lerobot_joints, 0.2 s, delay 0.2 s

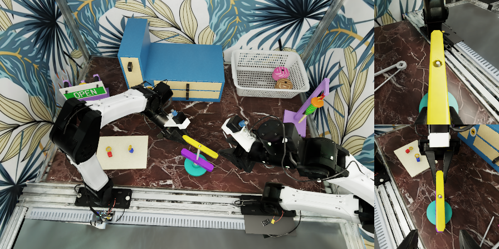R joints 69 40 59 -57 7 5, 105 -110 275, 39 68 -62, 87 -50 -1, 41. L joints -33 97 67 -54 66 84, 178 9 162, -47 -78 -41, -86 51 1, 18. Camera -173 6 848, 52 0 -86, 4 -100 2
{"right_j1.pos": 68.6, "right_j2.pos": 39.9, "right_j3.pos": 59.3, "right_j4.pos": -57.3, "right_j5.pos": 7.2, "right_j6.pos": 4.7, "right_grip.pos": 46, "left_j1.pos": -33.1, "left_j2.pos": 96.8, "left_j3.pos": 67.0, "left_j4.pos": -54.1, "left_j5.pos": 65.7, "left_j6.pos": 83.8, "left_grip.pos": 20}

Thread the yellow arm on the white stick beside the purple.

{"right_j1.pos": 68.6, "right_j2.pos": 39.9, "right_j3.pos": 59.3, "right_j4.pos": -57.3, "right_j5.pos": 7.2, "right_j6.pos": 4.7, "right_grip.pos": 47, "left_j1.pos": -33.0, "left_j2.pos": 98.1, "left_j3.pos": 63.2, "left_j4.pos": -49.6, "left_j5.pos": 65.5, "left_j6.pos": 83.6, "left_grip.pos": 0}
